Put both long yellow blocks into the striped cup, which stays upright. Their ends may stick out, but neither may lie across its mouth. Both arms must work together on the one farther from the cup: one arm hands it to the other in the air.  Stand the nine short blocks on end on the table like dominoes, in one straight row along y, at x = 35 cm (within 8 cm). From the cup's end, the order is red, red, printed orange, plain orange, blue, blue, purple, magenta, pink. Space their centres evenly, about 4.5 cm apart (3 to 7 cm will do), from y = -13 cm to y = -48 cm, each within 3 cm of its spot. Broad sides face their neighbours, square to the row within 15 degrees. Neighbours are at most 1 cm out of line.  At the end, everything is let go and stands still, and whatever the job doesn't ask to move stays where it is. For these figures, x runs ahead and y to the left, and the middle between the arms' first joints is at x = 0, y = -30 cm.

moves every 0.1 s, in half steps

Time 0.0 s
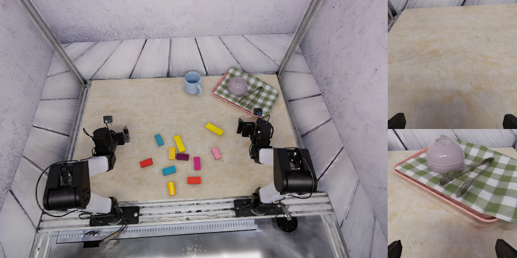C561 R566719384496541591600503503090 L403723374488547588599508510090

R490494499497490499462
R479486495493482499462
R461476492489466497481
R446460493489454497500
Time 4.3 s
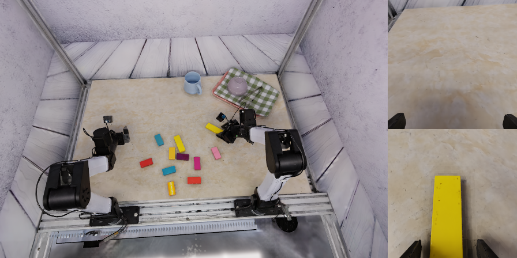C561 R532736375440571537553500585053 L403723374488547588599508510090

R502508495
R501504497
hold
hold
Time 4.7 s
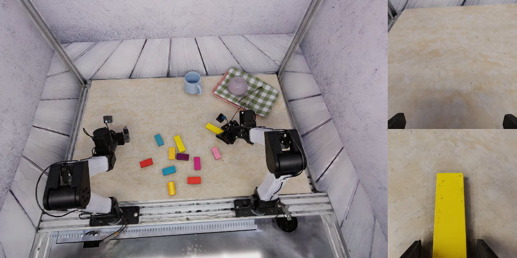C561 R532736374440571537553500585053 L403723374488547588599508510090

hold
hold
hold
R503502501499500498468 L510490490500510500462
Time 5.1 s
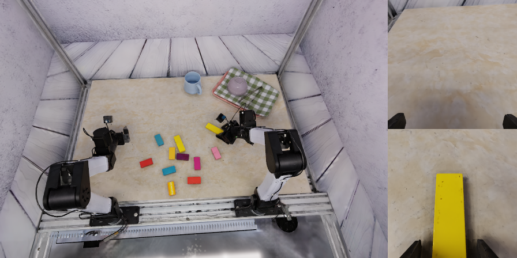C561 R532736374440571537553500585045 L403723374488547588599508509081

R503502501499500498468 L520480478499520498462
R503500501500500500483 L537466459497536499480
R503500501500500500492 L550458441496548497500
R502478499500500500492 L568464420492562498500
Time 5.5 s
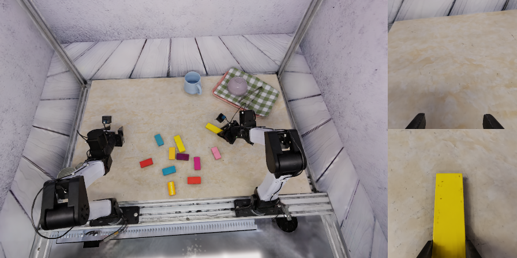C561 R532736374440571537553500585029 L406716371498544590600508498052

R502456499500500500492 L583476402487574498500
R485420490499484498490 L596494388482584496500
R470388482502470499490 L604504377481590494500
R429374461505452502490 L610514371481592494500
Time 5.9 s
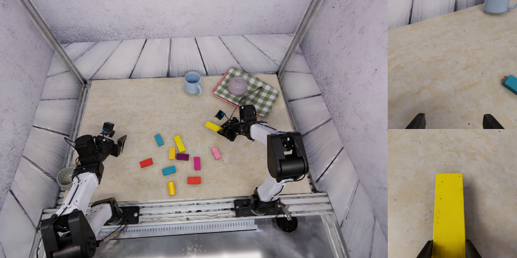C561 R530727374440573533548500588029 L418709356531546583592508461052

R396384431502440504490 L612508371485594493500
R370414400496434505490 L606500378489590492500
R364434390493434504490 L600492386492584490500
R365444391496438505490 L590490398495576491500
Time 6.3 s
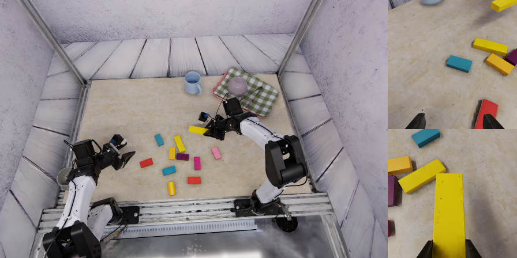C561 R509716362433573512517499599029 L431710341561551561569504428052

R366446398497440506490 L584490408497568490500
R370452409497442506490 L574490427499556489500
R376464415496444505490 L569490442499548489500
R392476424495450503490 L553488460499536489500
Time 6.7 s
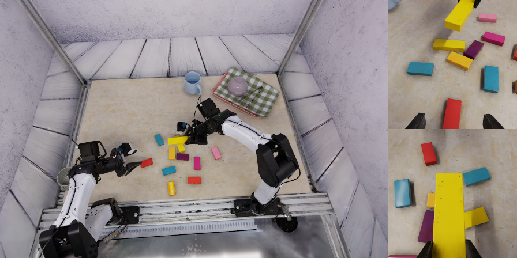C561 R487710349432573491486498599029 L442711331575551543548502412052

R406482428495454503490 L542484472500526491500
R424480441493462504490 L527482483500516491500
R436478450494466506490 L518482488500512491500
R457478462494474506490 L513482491500508491500
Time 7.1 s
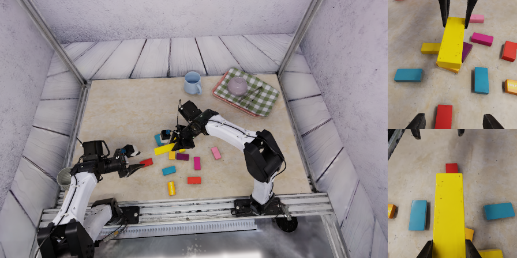C561 R474709341435573478467499594029 L444711330578551538542503409052

R469480469494480506490 L511482492500506491500
R483484477493486504490 L510484490500506491500
R491484484496490505490 L510484490500506491500
R495486487496494505490 L510486492501506493500
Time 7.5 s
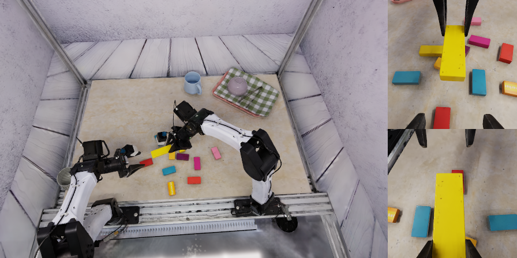C561 R472709339437573475463499593029 L445710329579549536541502409052

R496486489496494505490 L506490494500504496500
R496486489496494505490 L504494495
R496486489496494505490
R495486491496496505490
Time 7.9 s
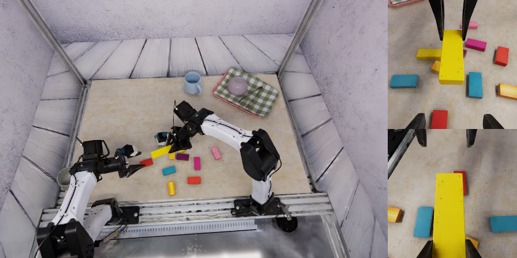C561 R472708338437573474462500592029 L446709329581547535540500408052

R494488494496498505490
R496494497
hold
hold
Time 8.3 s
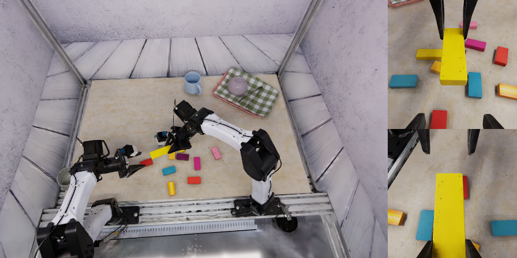C561 R471707338436571471460501592029 L446709328581547535539500408052

hold
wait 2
L507502505
L516504509
L527504517
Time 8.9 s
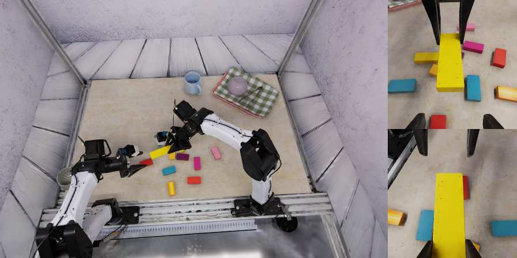C561 R471707338436571471460501592029 L449708329582547533537502407052

L533510523498494501500
L532516526496490500500
L531520527496488500500
L524516530496486500500
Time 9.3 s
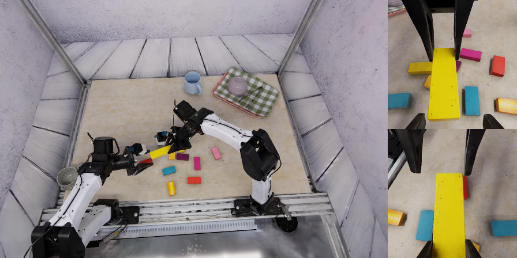C561 R471707338436571471460501592029 L456707330583546531534502406052

L519514531496486502500
L510516526496486502500
L505520522495486503500
L500520516495488503500
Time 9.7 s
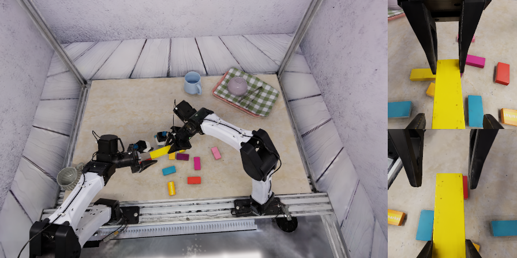C561 R471707338436571471460501592029 L459707333583545533536502407052

L495522512495490503500
L493522508495490503500
L492522507496492502500
L492522507496492505500
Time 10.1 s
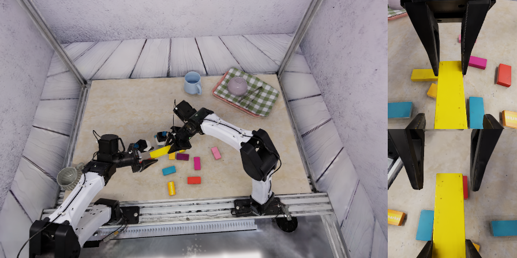C561 R471707338436571471460501592029 L459707333583545534537502407052

L492522507496492505500
L494518506497494504500
L495512503
L496506502
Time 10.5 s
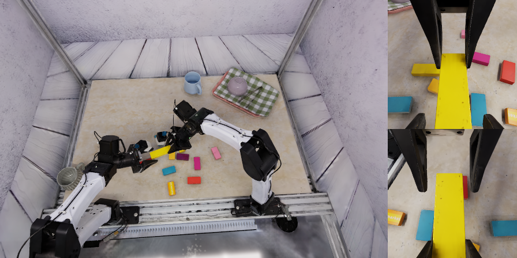C561 R471707338436571471460501592029 L458709334581547535539501408052

hold
hold
hold
hold
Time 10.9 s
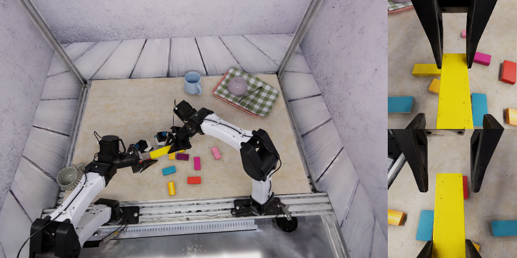C561 R471707338436571471460501592029 L458709334581547536540501408052

L502500499499500498468
L502500499499500498468
L502500499499500498484
L500500500500500500492
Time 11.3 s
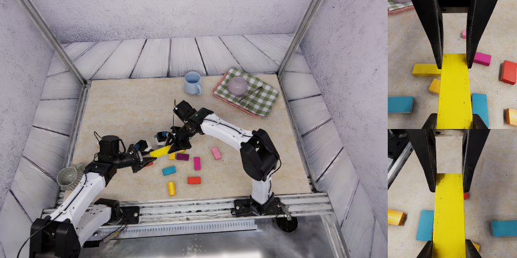C561 R471707338436571471460501592029 L458709334581547536540501408029

L500500500500500500492
L500500500500500500492
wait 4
R500500500502500499523
R500500500502500499523
R500500500502500499516
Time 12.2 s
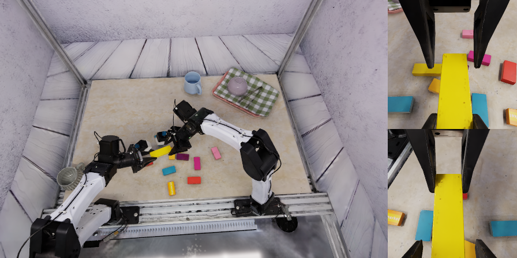C561 R471707338435571471460501592050 L458709334581547536540501408029

hold
hold
hold
hold
hold
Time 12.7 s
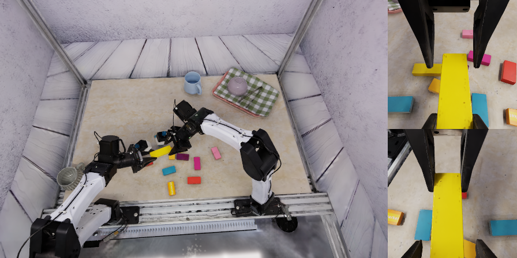C561 R471707338436571472460500592051 L458709334581547536540501408029

L482500492
L461500483
L443492479494498510490
L439480472490498519490
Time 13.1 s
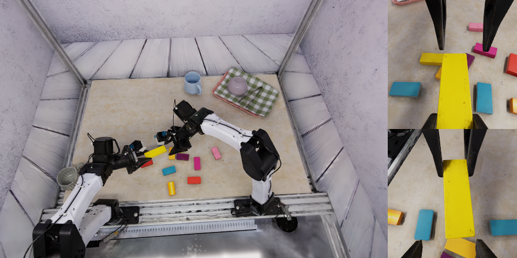C561 R471707338436571472460500592051 L451711334577550539545500411029

R518488504 L417462477483498532490
R534476511 L391454484478494544490
R549458514504500486500 L362462482470490553490
R558442514512502475500 L356476467460492556490
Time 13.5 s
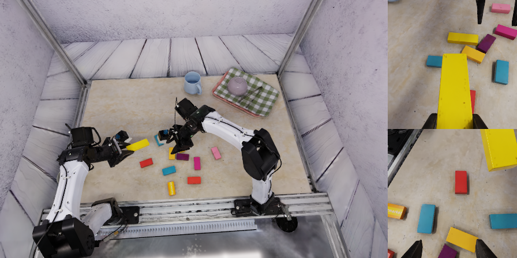C561 R474705340438574473461501592051 L431701338561567543553505416029

R538458491520504457500 L351486449453492555490
R522490465522506440500 L353482439450492555490
R500534438522506428500 L352480430449492553490
R488564432523512421500 L353480423446492552490
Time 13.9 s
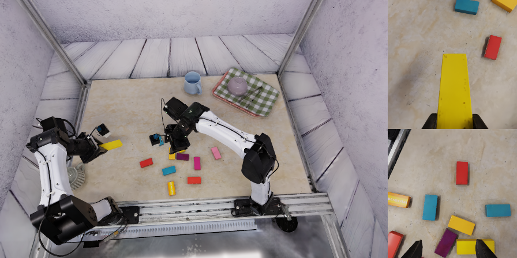C561 R473699336453586482460497592051 L408698336537586535561506421029

R488598445522518420500 L355484411445490549490
R496614459521522418500 L356486403444490547490
R504604475521522427500 L367490395444488544490
R509586484522520436500 L375492393445490541490
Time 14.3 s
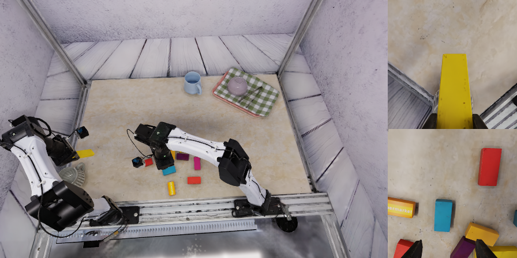C561 R464715324489599495462501593051 L379695325508599515569506428029

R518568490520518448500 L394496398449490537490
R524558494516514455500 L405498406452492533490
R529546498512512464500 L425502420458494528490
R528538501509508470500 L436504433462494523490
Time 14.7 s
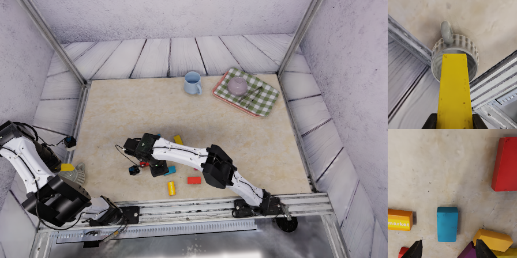C561 R463724322507600502467500595051 L364696313491599495573503432029

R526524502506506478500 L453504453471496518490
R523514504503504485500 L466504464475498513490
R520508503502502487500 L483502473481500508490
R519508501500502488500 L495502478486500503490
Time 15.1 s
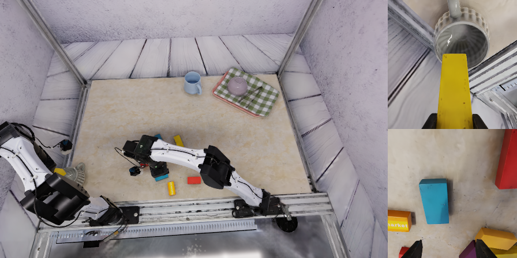C561 R464725322510599504469500595051 L359697310483598488574505433029

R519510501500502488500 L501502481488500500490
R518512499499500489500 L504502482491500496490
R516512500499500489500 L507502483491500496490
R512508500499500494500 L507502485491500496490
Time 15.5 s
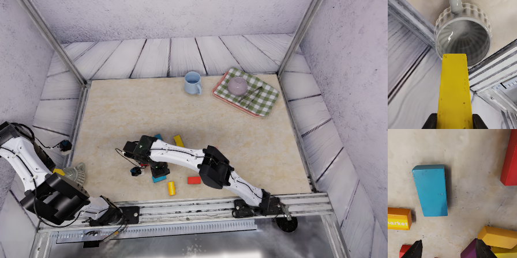C561 R466726322514599504469501595051 L358697310482597487574505433029

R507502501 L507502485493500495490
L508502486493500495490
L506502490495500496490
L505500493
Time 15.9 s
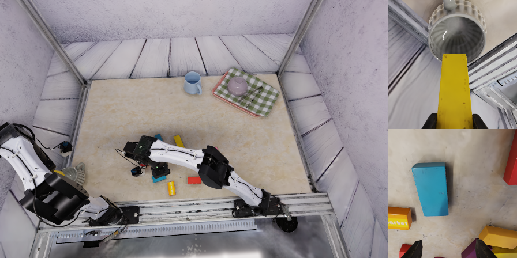C561 R466726322515599504469501595051 L359697308483597484574502433029

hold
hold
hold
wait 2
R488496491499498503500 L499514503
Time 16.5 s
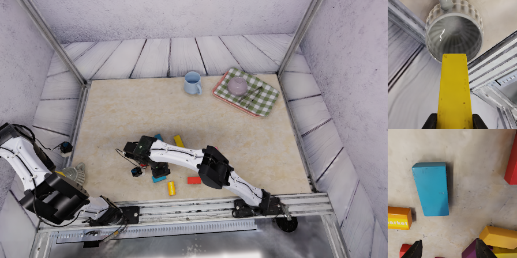C561 R466727322516599503469501595051 L359697307484597483574501433029

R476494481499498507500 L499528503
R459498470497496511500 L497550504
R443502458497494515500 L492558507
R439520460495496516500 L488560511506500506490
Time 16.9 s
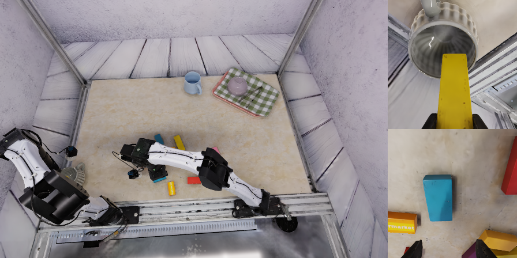C561 R462725318512599505467499594051 L361706306488597479574495433029

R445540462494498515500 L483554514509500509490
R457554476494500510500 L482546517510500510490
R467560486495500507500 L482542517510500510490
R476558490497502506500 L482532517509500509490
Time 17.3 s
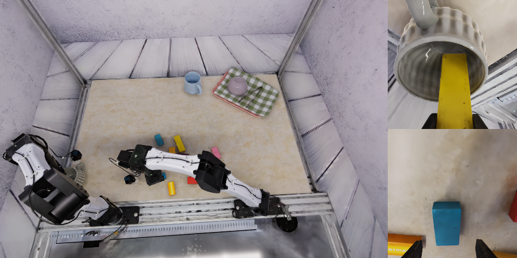C561 R458730315508600504466499594051 L361715306487597480574496433029

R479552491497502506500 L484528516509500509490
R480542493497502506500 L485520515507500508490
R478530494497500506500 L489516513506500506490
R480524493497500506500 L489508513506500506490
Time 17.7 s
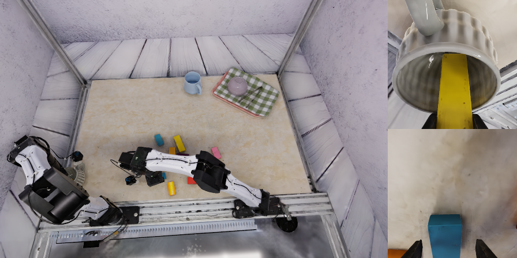C561 R458734316507600504466499594051 L360718306485597481574498433029

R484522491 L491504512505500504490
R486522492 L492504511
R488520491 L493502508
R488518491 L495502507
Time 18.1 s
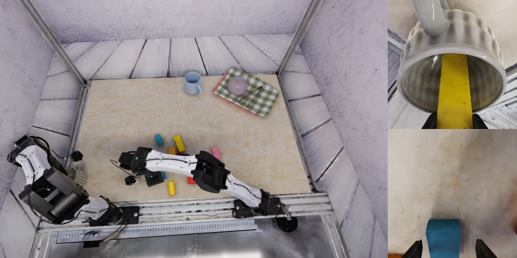C561 R457735316506600504466499594051 L359718307484597482574499433029

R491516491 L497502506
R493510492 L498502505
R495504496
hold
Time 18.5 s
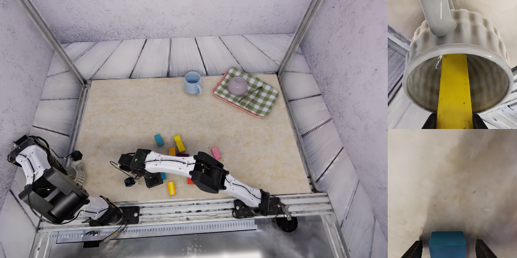C561 R456737314506600502466500594051 L358718307483597483574501433029

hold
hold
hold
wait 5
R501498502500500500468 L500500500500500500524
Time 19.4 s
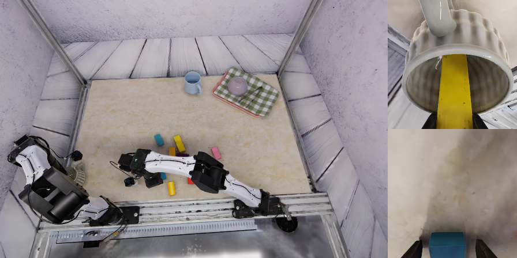C561 R456737314506600502466500594044 L358718307483597483574501433033

R501498502500500500468 L500500500500500500524
R501498502500500500483 L500500500500500500516
R501498502500500500492
R501498502500500500492
R501498502500500500492
L500478500
L500454500
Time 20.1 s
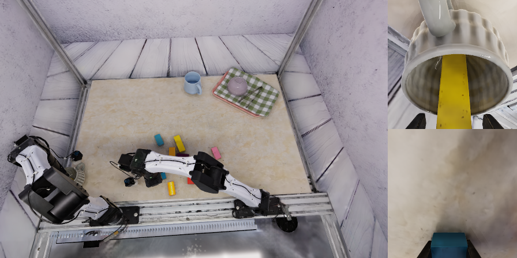C561 R456737314506600502466500594028 L359718307484597482574500433052

R502476499 L520428512500484500500
R502452499 L539410526501468502500
R507426508493502517490 L585428547500454500500
R511408519488506536490 L620454557496442497500
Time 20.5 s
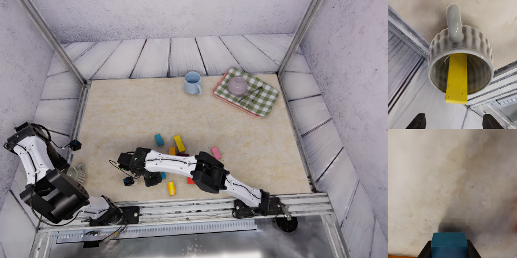C561 R457734314505600500467502594028 L365707315483597483581504441052

R532406542483510557490 L644484563494436494500
R530396572481512579490 L646498566494432494500
R528404597485512593490 L643506570498430496500
R519420606487508601490 L641508574500430500500
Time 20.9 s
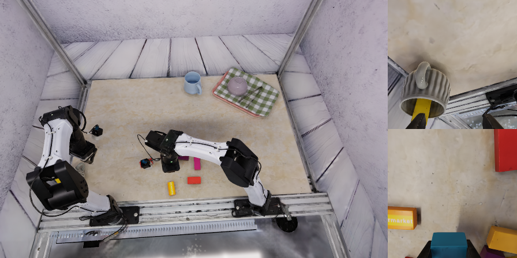C561 R472724325478597489479506597028 L388708327490597477592500460052

R518440609489504602490 L638512577503432501500
R521448609492500602490 L637516580503432501500
R523448613498500604490 L636520583502434499500
R528442614503498606490 L637522584502434499500
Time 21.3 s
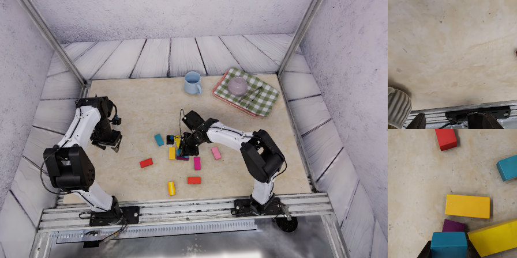C561 R485725343441579486489510599028 L411713340495597474599501484052

R532438612508498607490 L638524586502436499500
R535438611510496606490 L637526587504438498500
R534452600512496601490 L631528586504440498500
R535470585510494593490 L625530582504442498500
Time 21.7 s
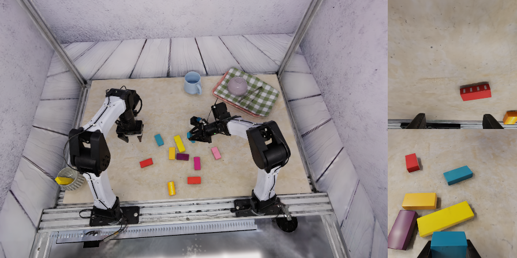C561 R495723363411545493496508600028 L432719353501597474600501509052

R525474559512494576490 L611530574502446499500
R514466542515492565490 L599528564502450499500
R504458528516490550490 L581526552502456499500
R503460521518492541490 L564522542502462499500
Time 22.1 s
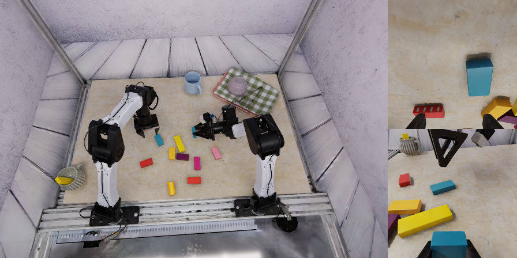C561 R499725370402519495496507600028 L447725363507597475596501529052

R502466512515492531490 L547518531502470499500
R505474509512494523490 L534514525502476499500
R505478504511496517490 L522506515502484499500
R504480503511496512490 L516500512502490499500
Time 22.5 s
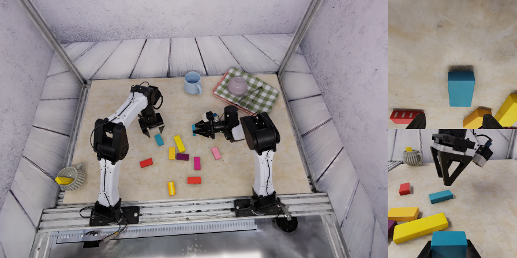C561 R499723372401509494495504600028 L452728365509597476592501540052

R504484498509498509490 L512496509
R504488498508498507490 L509496509
R504492498507498505490 L508498507
R502496499505498504490 L508498507
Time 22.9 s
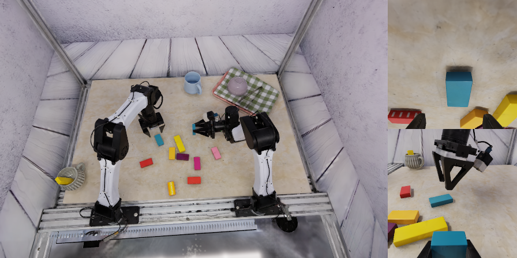C561 R499722372400507494494502600028 L452728366510597477591501541052

L507498505
L506498503
hold
hold
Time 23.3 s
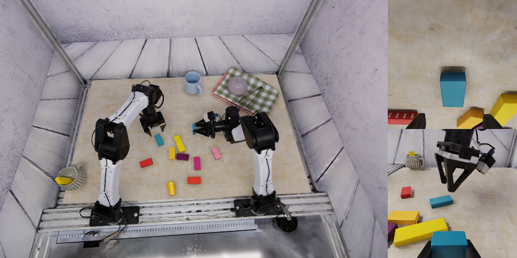C561 R499721372400506493493500600028 L453728367510597478591500541052

hold
hold
hold
hold
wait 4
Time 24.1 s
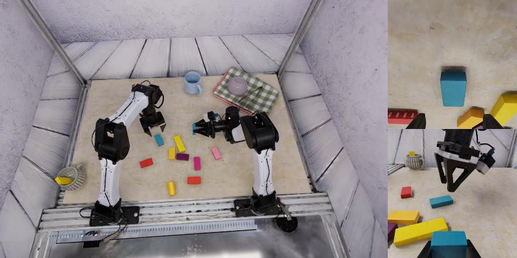C561 R499721371400505493493500600028 L453728366510597477591500541052

hold
R497514499 L499516498
R494526497 L501530497
R494532497 L501546497
R495528498504500498490 L501556497
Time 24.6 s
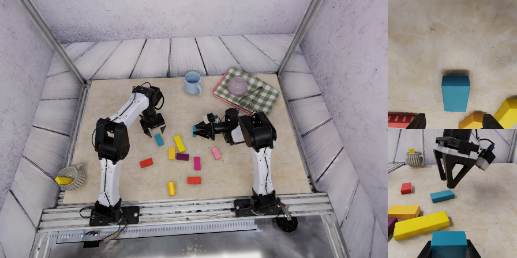C561 R499726371400506493493503600028 L453731365510597476591501541052

R496514505506502499490 L503554501
R496506505507502501490 L503548505
R496504505506502499490 L504536507
R496504505 L504528507
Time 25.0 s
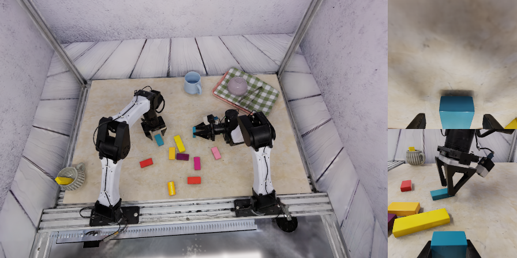C561 R499727371400506493493501600028 L453737366510597476591501541052

R497504506 L504520503
R497504506 L503516501
R497502506 L501514497
R497502506 L501512497
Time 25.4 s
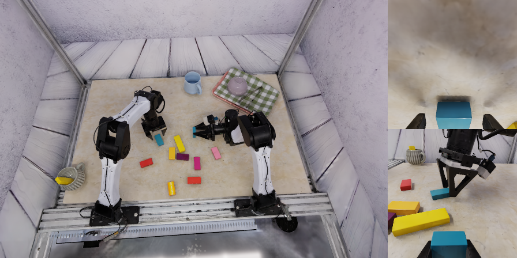C561 R499727371400506493493500600028 L453737366510597477591500541052

R497502506 L501512497
R496502505 L501512497
R496502505 L501508497
R496502502 L501506497
